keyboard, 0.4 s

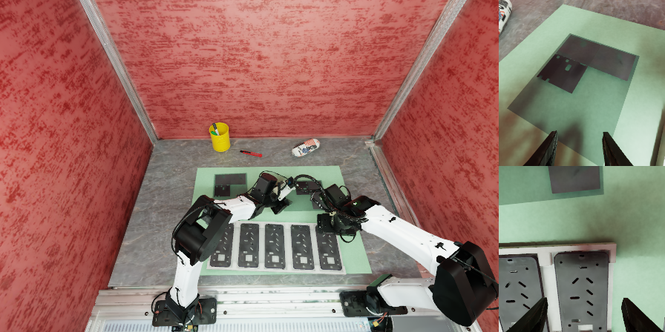R 283 805 327, 3 98 20, 100 -2 -8, 67. L 139 827 466, 69 61 39, 47 3 -88, 44. Camera 883, -1 79 61, 100 2 0

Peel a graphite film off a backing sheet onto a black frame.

R> d2 f2 w99 k5 q2 j1 x1 L> f3 x21
